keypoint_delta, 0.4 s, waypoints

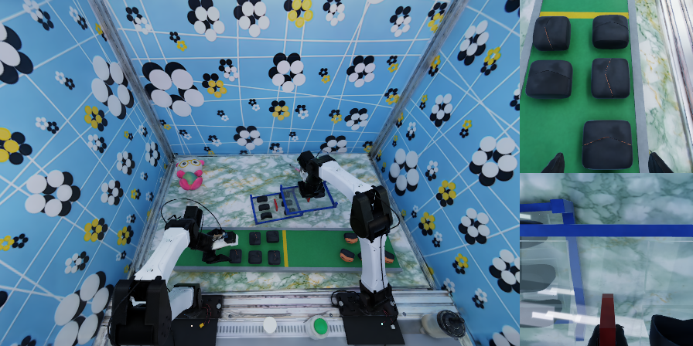R 208 810 527, 0 100 9, 99 -2 15, 8. L -121 787 274, 71 71 -1, 0 -1 -100, 63. Camera 893, -1 77 63, 100 1 0

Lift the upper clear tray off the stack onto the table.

R602497520501498513485499511 L500500500500500505500500496
